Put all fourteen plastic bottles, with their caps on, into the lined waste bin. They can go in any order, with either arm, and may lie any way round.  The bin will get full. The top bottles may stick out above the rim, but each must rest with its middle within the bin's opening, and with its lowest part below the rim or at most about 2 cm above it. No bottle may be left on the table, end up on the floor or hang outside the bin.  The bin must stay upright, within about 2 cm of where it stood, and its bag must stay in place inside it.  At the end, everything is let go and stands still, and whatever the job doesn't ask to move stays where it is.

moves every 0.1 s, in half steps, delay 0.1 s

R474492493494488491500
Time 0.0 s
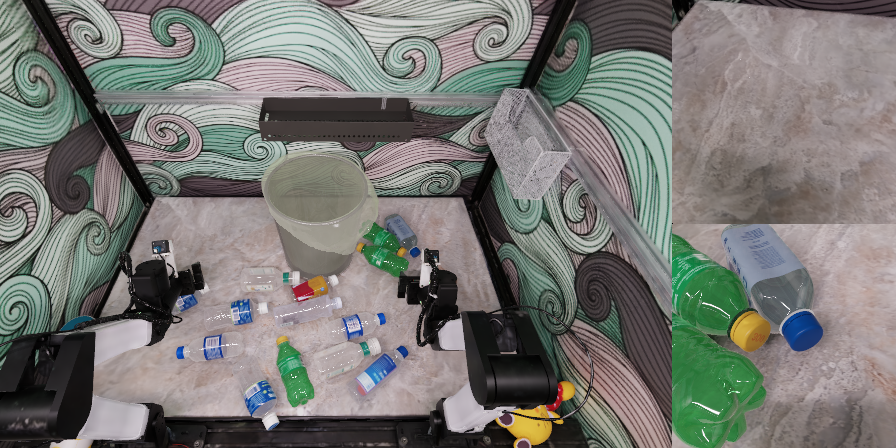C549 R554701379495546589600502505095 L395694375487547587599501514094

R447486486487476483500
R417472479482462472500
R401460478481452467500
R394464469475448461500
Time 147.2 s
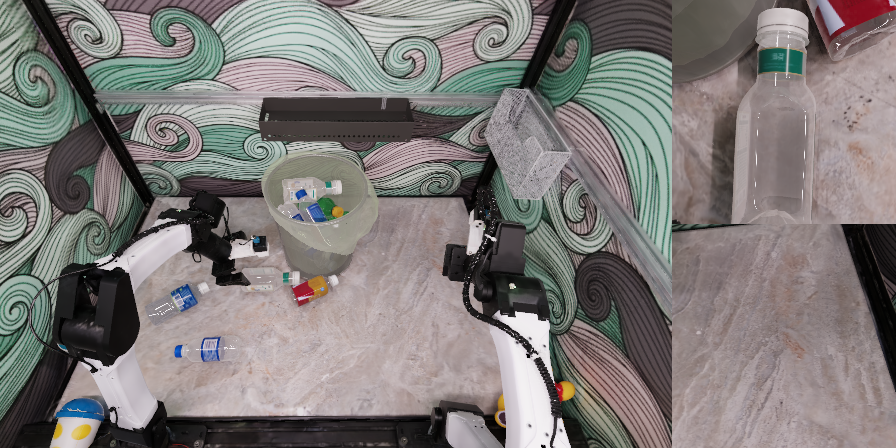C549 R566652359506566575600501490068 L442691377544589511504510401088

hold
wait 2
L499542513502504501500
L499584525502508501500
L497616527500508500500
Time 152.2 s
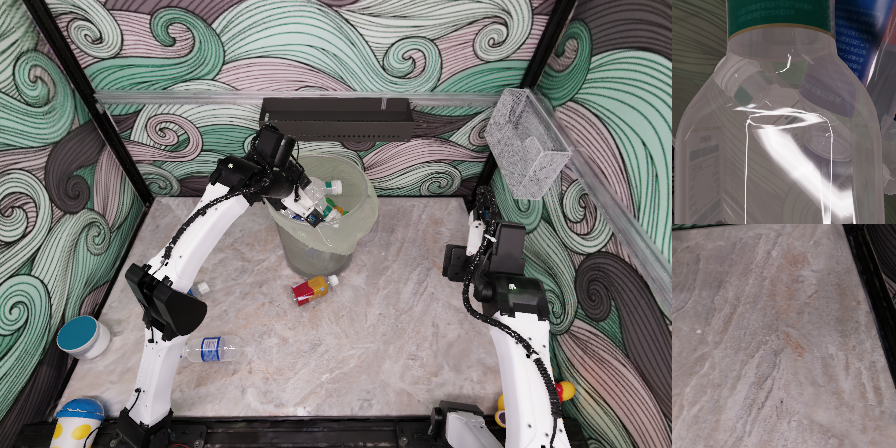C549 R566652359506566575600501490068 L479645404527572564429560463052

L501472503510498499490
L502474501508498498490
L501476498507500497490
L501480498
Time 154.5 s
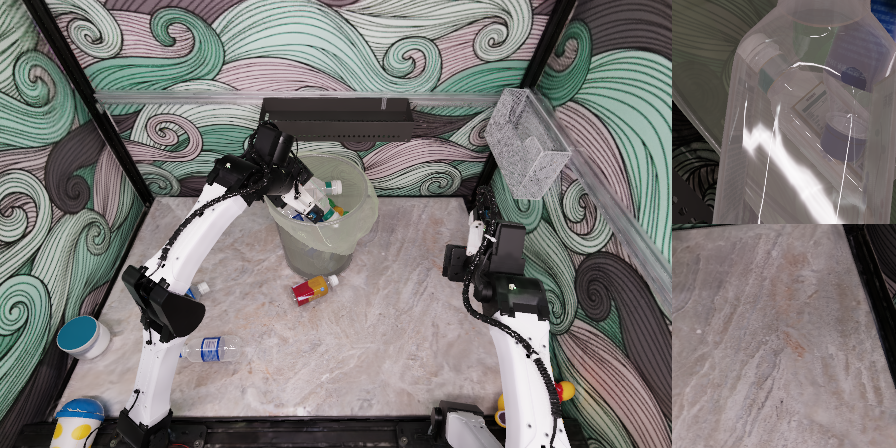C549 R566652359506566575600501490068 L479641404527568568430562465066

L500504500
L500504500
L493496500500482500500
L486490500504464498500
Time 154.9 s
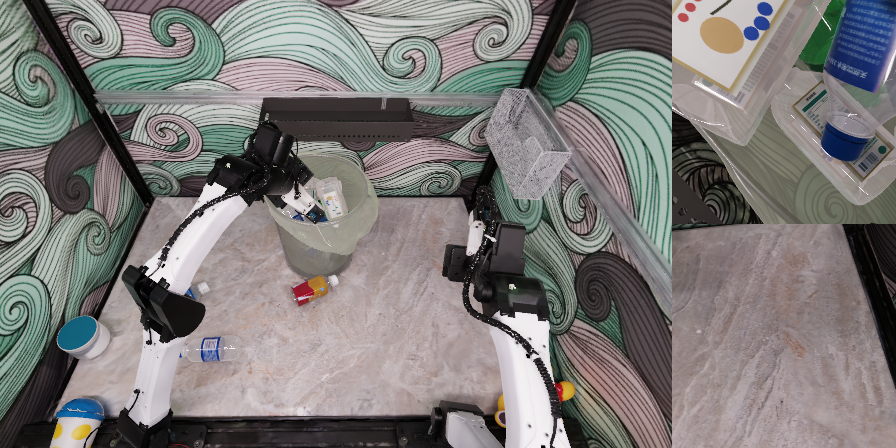C549 R566652359506566575600501490068 L479641404526568568430562465067

L472450478510448492500
L460424454515440488500
L450384422513450475500
L439344398514464459500
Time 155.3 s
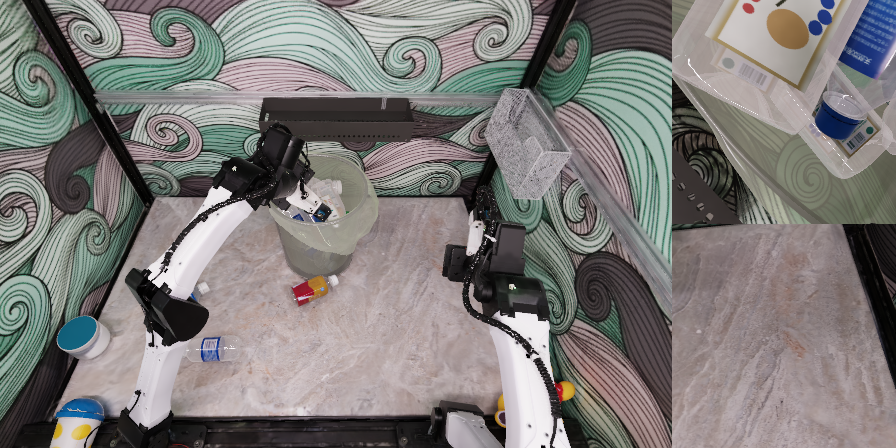C549 R566652359506566575600501490068 L477637401513566574438564454067

L437358397495482443500
L447398403476498433500
L469468424453510431500
L487524438436518432500
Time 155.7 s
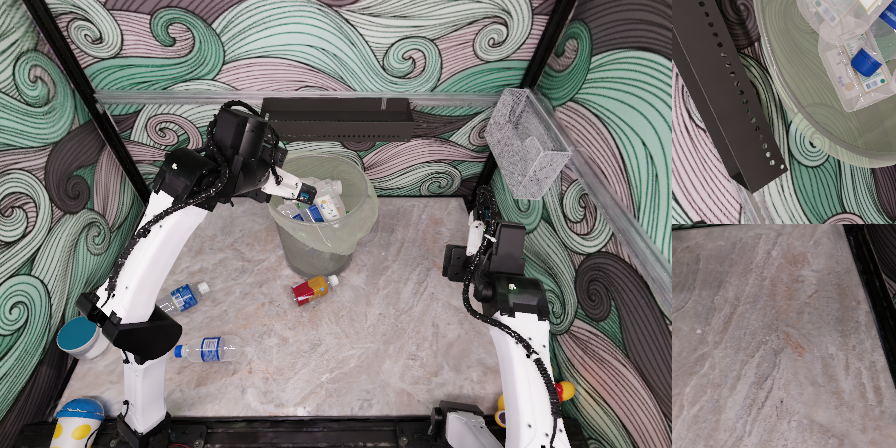C549 R566652359506566575600501490068 L468613386523559578462579452067

L505546442433524437500
L516540440437526439500
L522514450456520454500
L521494459475514468500
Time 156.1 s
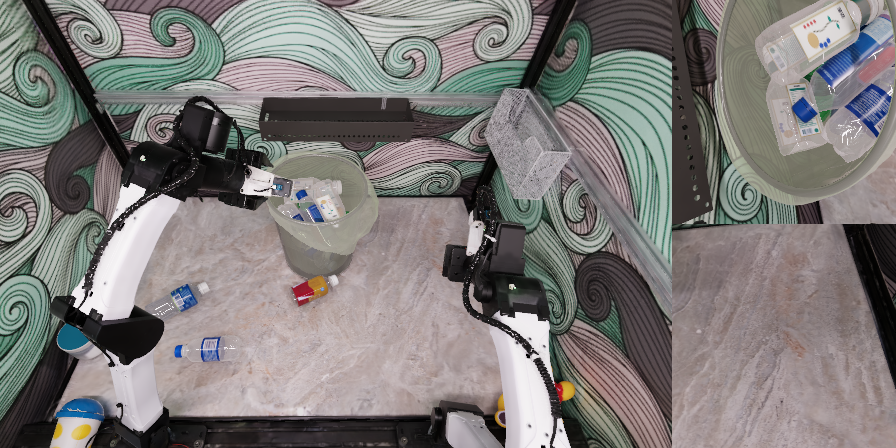C549 R566652359506566575600501490068 L463621382545570556478569431067

L519484469487510480500
L512486477492506486500
L506486483495504490500
L504488486495502492500
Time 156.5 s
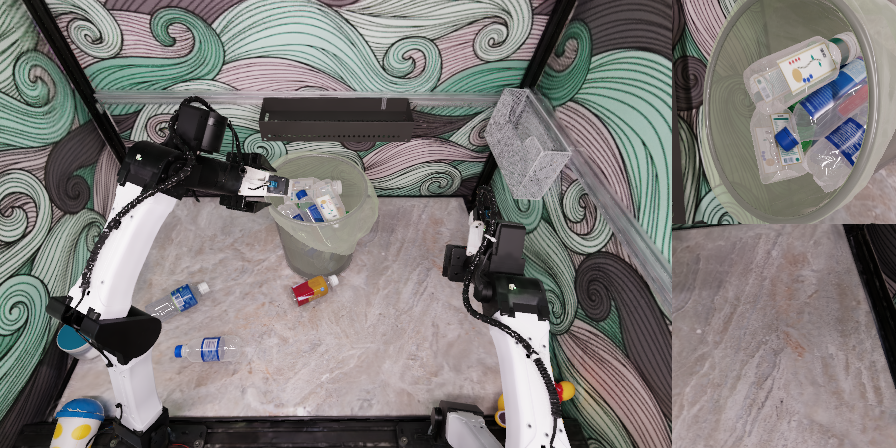C549 R566652359506566575600501490068 L465621380553569549481566427067

L500490488
L498490492
L498494496
L496496500
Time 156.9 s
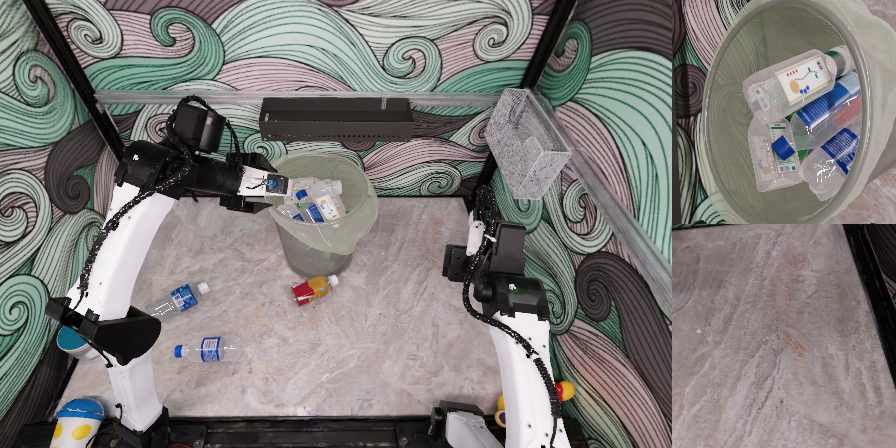C549 R566652359506566575600501490068 L466620378556568547482565426067

L496496502
hold
L501504503
L501506503
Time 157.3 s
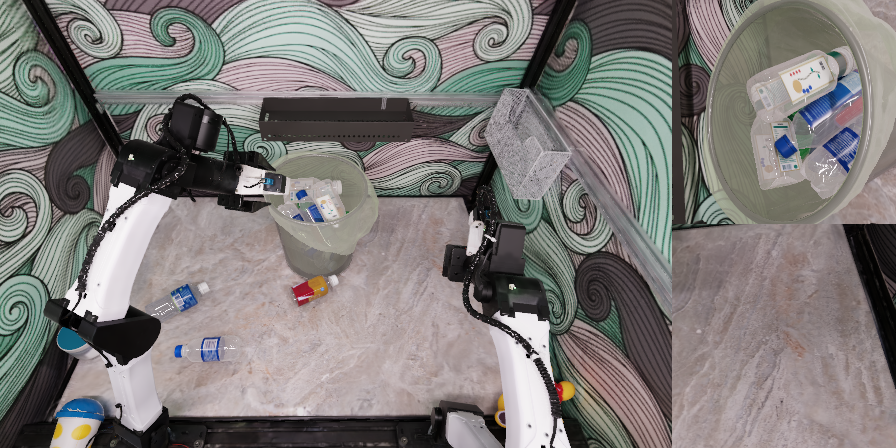C549 R566652359506566575600501490068 L465619378556568548483566427067

L501508503
L501508503
L501508503
L501502503
hold
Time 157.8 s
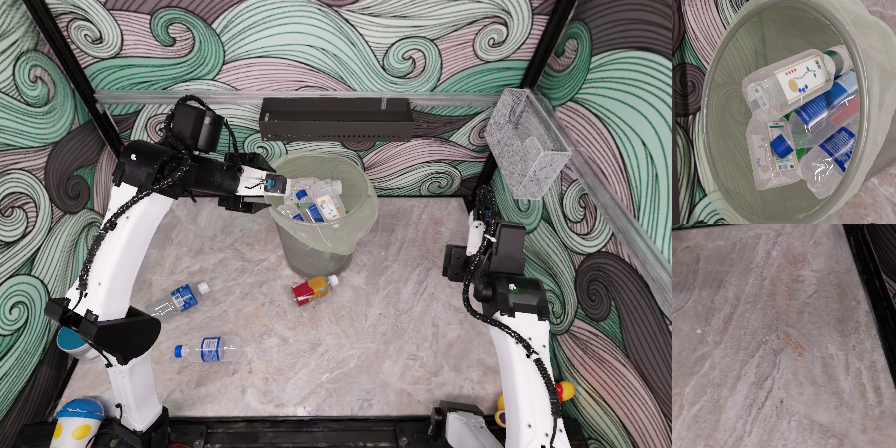C549 R566652359506566575600501490068 L465620378556569547483565426067

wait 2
L466526498491490504500
L432554493478480505500
L390586483464468508500
L372590482461460506500
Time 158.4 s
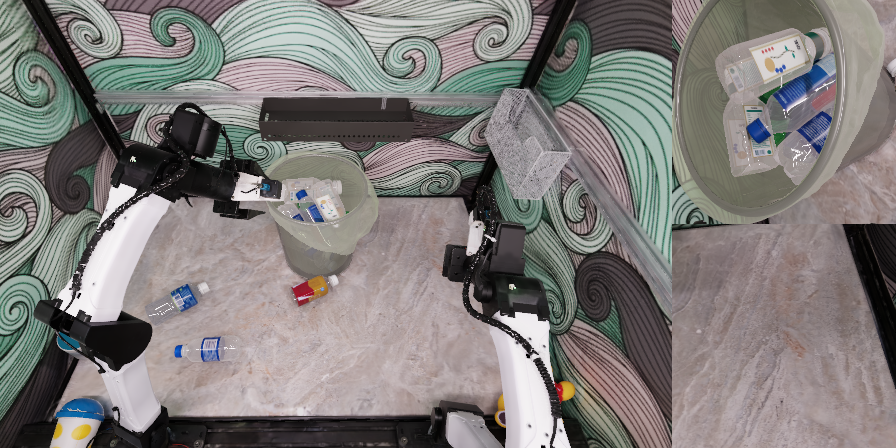C549 R566652359506566575600501490068 L459627377551574544485558420067

L369596475462458505500
L373602473462458505500
L375608469462458505510
L379608472463458503510
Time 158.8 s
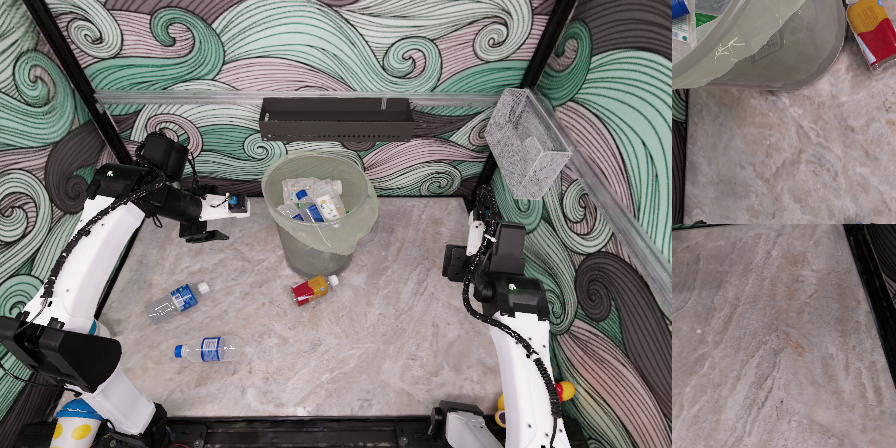C549 R566652359506566575600501490068 L436644373538585536503537407069

L378610469465458504512
L377612466465456504507
L378610464466458505510
L378610462468458506507
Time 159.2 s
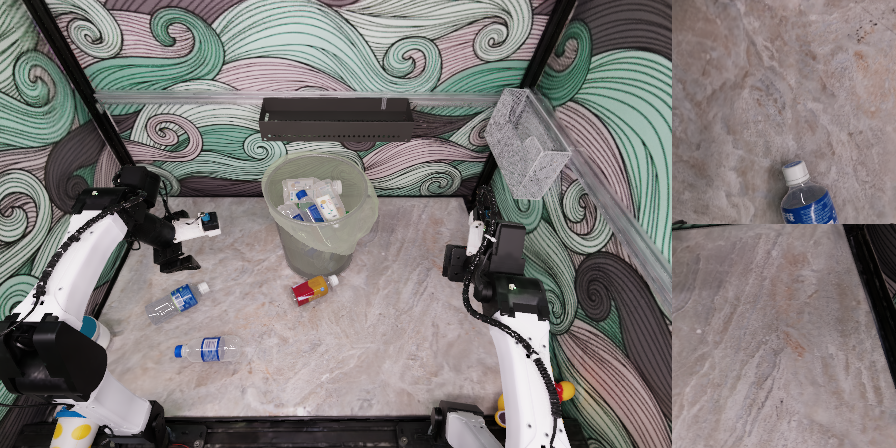C549 R566652359506566575600501490068 L415663368529592525526518405084

L382608462469460504506
L388606461471460505500
L403594466474466505500
L416592469474470505500
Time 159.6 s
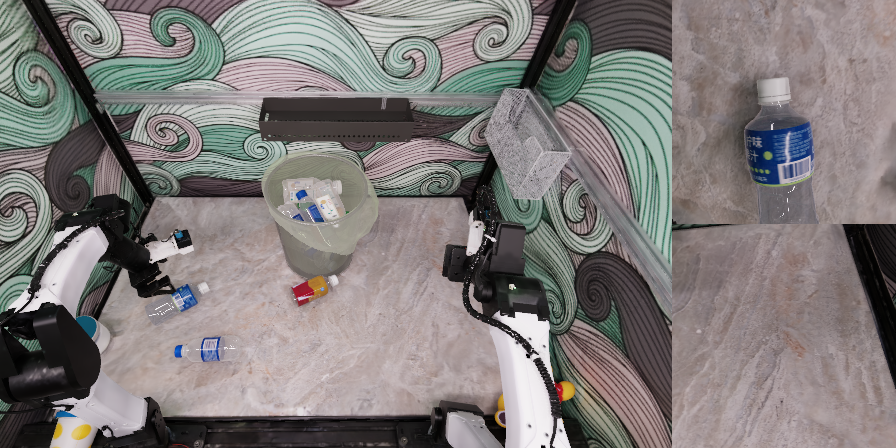C549 R566652359506566575600501490068 L396679362522596517548505412091

L449564480480482502500
L476538485486492500500
L496518491491498499500
L503514488491500499500
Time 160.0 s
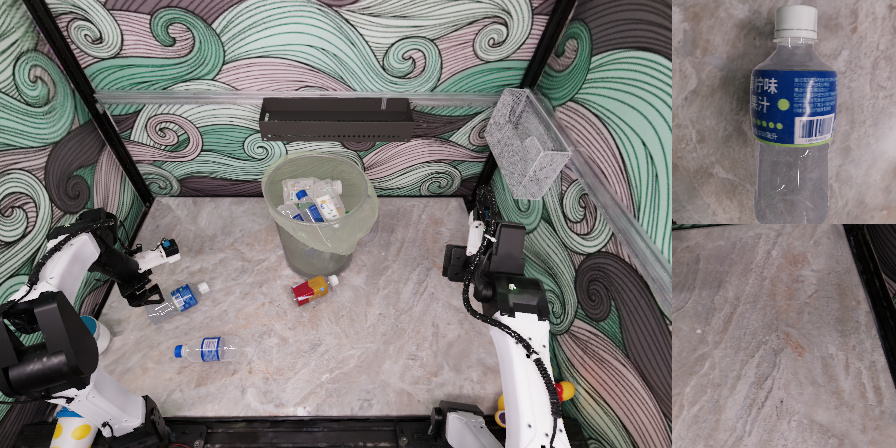C549 R566652359506566575600501490068 L387687360519597514556501417091

L504514486491500499500
L504514486489500498500
L504514486489500498500
L506510487491500499500
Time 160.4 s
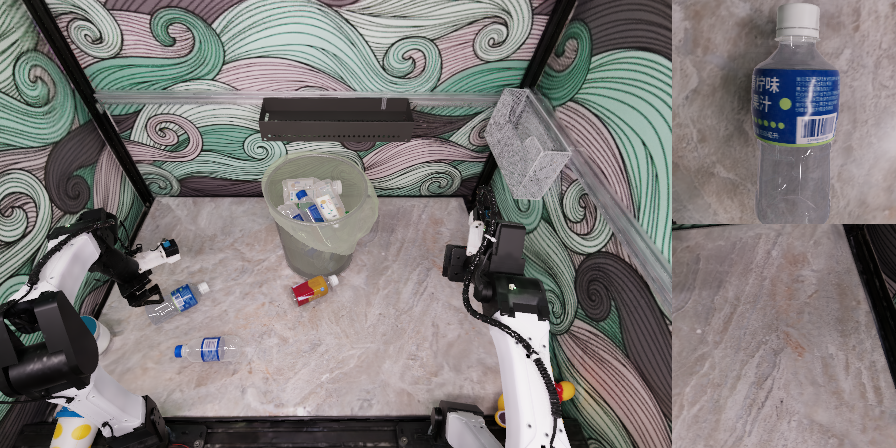C549 R566652359506566575600501490068 L386688360519597513556500417091

L505506489494500499500
L503502492
L501500494
hold
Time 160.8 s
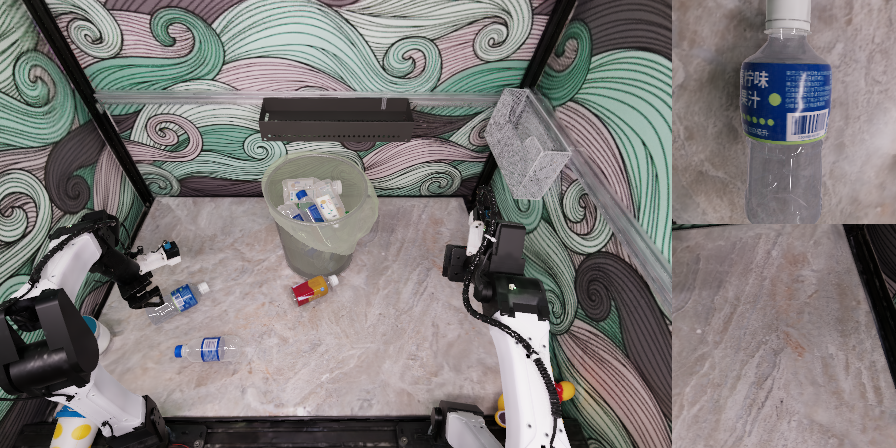C549 R566652359506566575600501490068 L386689359519598510557498418091

hold
hold
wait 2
L495546504
L490592505500504500500
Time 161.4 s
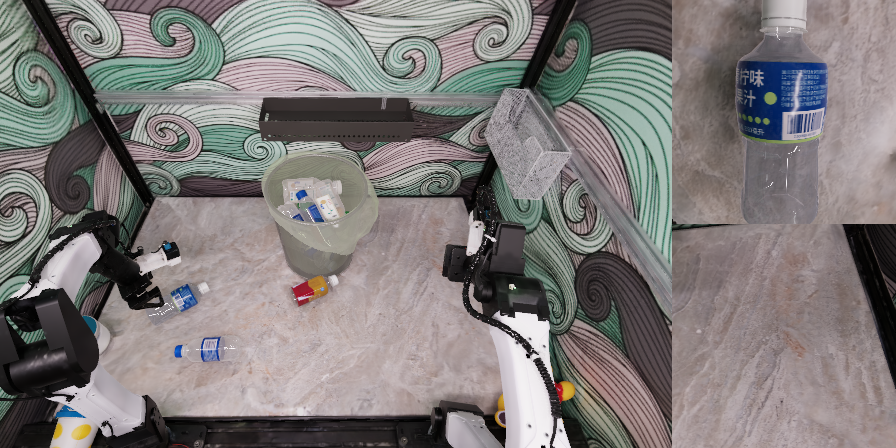C549 R566652359506566575600501490068 L387689358520598510557497418091

L483622504
L475624513506504501500
L471596520514502504500
L474576524517502506500
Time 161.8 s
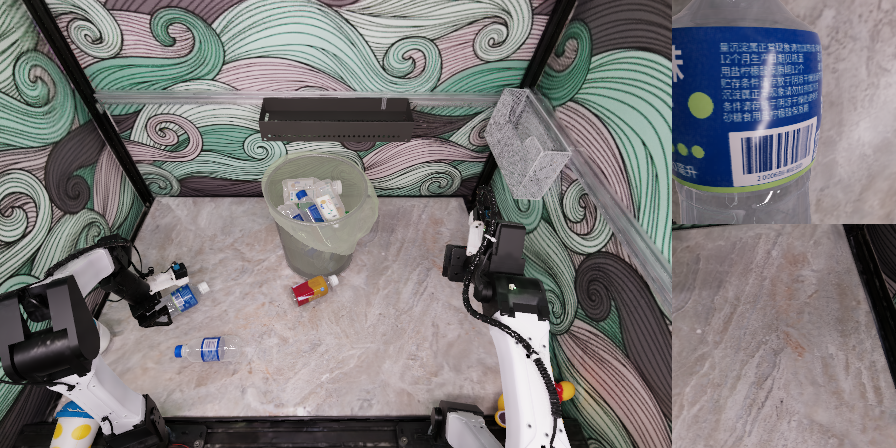C549 R566652359506566575600501490068 L387708354522597503556489418091

L479548527517504506500
L482532524514504504500
L485516524512502503460
L488508519510502504460
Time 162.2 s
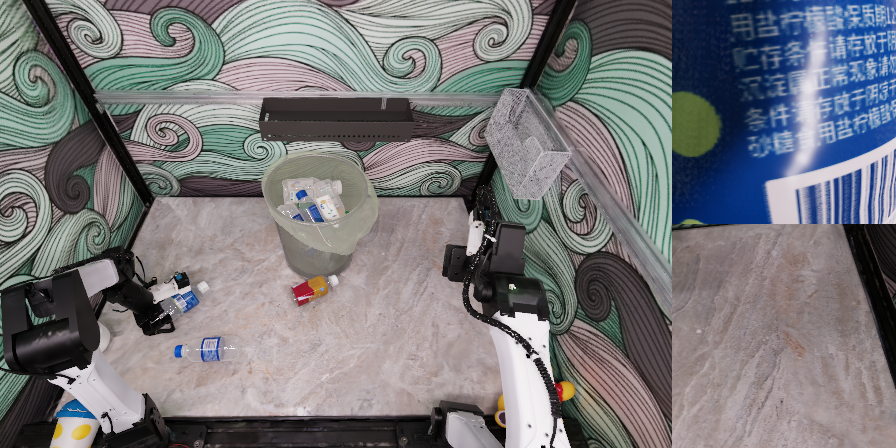C549 R566652359506566575600501490068 L385716355521598506556493418082

L493504512506502501460
L494504510506502501460
L495502508504502500460
L495502508504502500460
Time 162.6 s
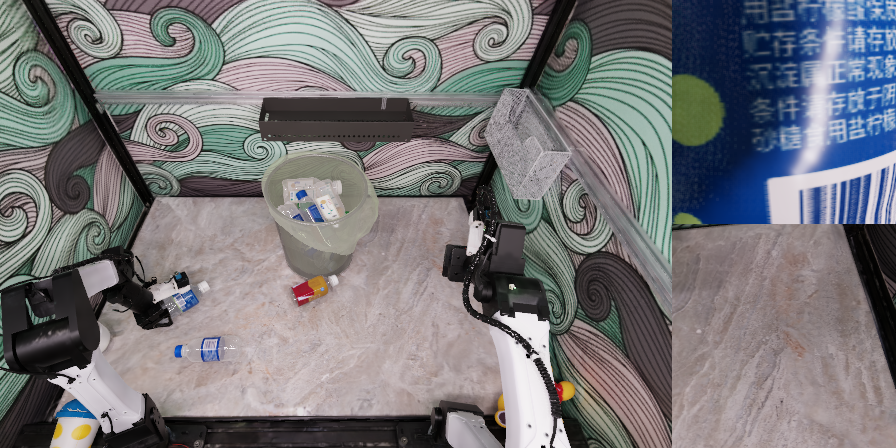C549 R566652359506566575600501490068 L384717356520598508556495417058

L514470516501494494490
L534440521501484487490
L560400533498472477490
L584370536496464469490
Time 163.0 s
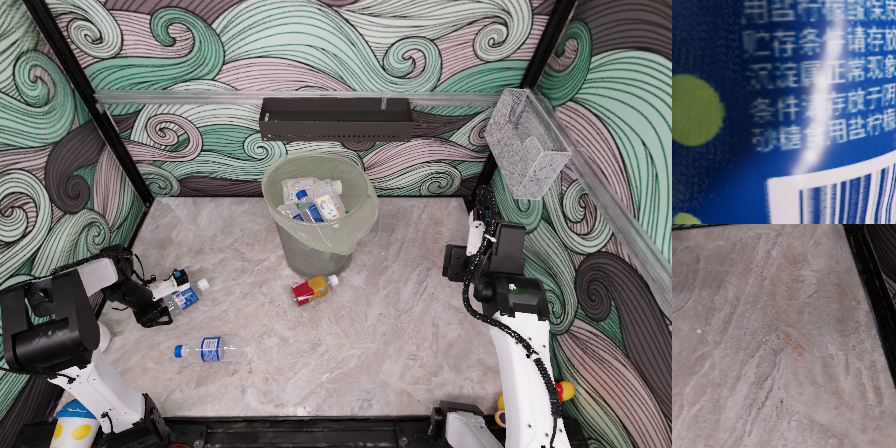C549 R566652359506566575600501490068 L385714357522597508559494419058

L603346536494456461490
L611338527490450456490
L616338518485446453490
L618340515481446451490
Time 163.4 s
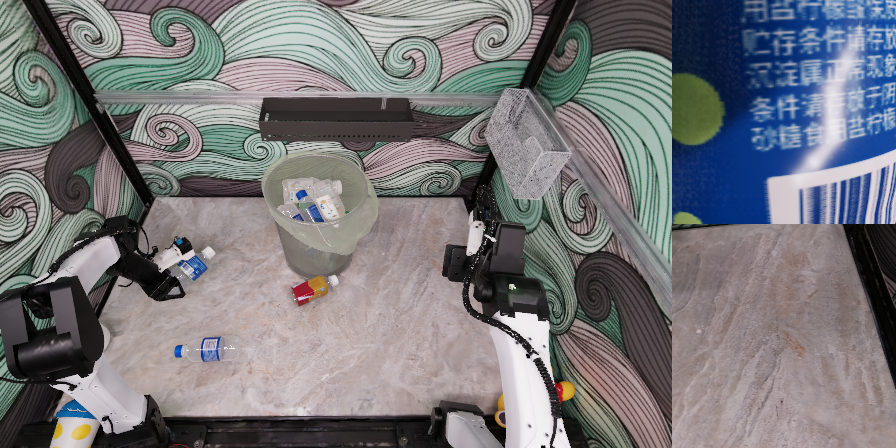C549 R566652359506566575600501490068 L397695365533593514571485431058

L619338513480446450490
L617336512479446447490
L617336512479446447490
L617336512478446449490
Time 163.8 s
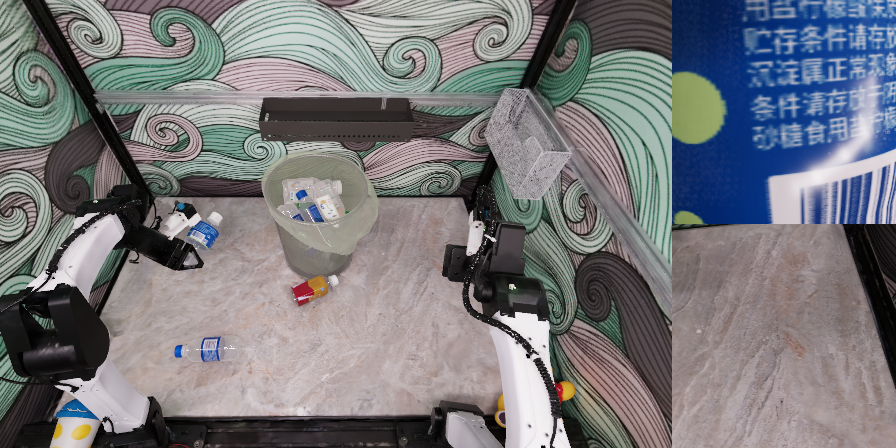C549 R566652359506566575600501490068 L413673370548586519579466450058

L616340514476448447490
L614342517474448446490
L612358520470450446490
L611376522466452448490
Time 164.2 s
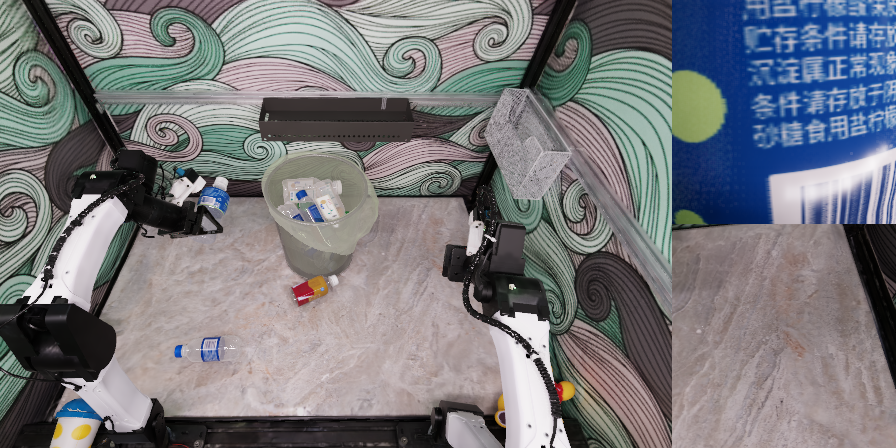C549 R566652359506566575600501490068 L429650374561574527579446471058

L612394525462456451490
L611404527462458451490
L610418531463458453490
L609430533462460455490
